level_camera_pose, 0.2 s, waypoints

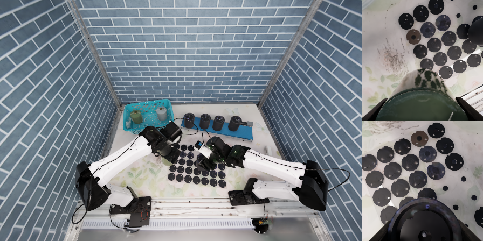R 118 767 344, -45 84 29, 55 0 84, 69. L -68 691 340, 12 97 23, 85 2 -53, 78. Camera 883, -1 78 63, 100 1 0
R529692336455584529555500584069 L483673335512597523585502447078

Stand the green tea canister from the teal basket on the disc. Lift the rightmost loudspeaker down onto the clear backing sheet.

R528691338451581533556500583058 L482669334515595526585500448066
